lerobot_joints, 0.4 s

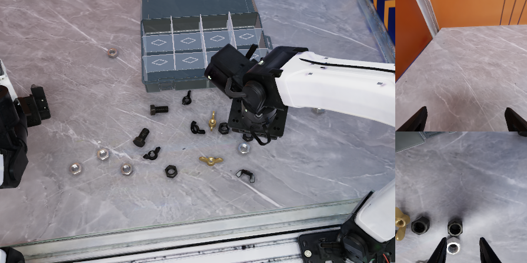R joints 38 91 57 -49 17 58, 255 -166 56, 27 -16 -95, -37 -93 5, 40. L joints -3 91 22 46 -17 0, 385 332 78, 89 25 -37, 22 -97 -13, 95. Camera -101 6 706, 48 -7 -87, -14 -99 0
{"right_j1.pos": 38.3, "right_j2.pos": 90.7, "right_j3.pos": 57.0, "right_j4.pos": -48.9, "right_j5.pos": 16.6, "right_j6.pos": 58.2, "right_grip.pos": 42, "left_j1.pos": -3.1, "left_j2.pos": 90.9, "left_j3.pos": 22.3, "left_j4.pos": 46.1, "left_j5.pos": -17.4, "left_j6.pos": 0.5, "left_grip.pos": 100}

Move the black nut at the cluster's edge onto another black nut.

{"right_j1.pos": 38.2, "right_j2.pos": 91.4, "right_j3.pos": 56.0, "right_j4.pos": -45.6, "right_j5.pos": 13.4, "right_j6.pos": 56.8, "right_grip.pos": 42, "left_j1.pos": -3.1, "left_j2.pos": 90.9, "left_j3.pos": 22.3, "left_j4.pos": 46.1, "left_j5.pos": -17.4, "left_j6.pos": 0.5, "left_grip.pos": 100}
